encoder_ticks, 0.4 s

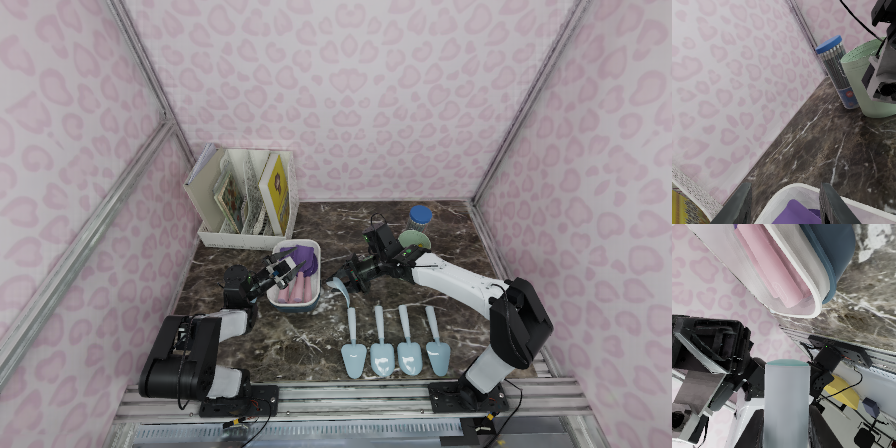R joints 38 96 70 -22 -48 93, 249 55 188, -12 86 -50, -62 -46 -63, 24. L joints -4 81 20 63 46 31, 334 160 196, 64 -77 2, -65 -55 -52, 44. Camera -119 60 894, 64 -2 -77, -2 -100 1
2482,3136,2840,1795,1503,3105,24,1997,2975,2272,2770,2575,2401,44

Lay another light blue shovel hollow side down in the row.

2548,3105,2842,1704,1650,3006,0,2078,2953,2341,2563,2491,2482,49
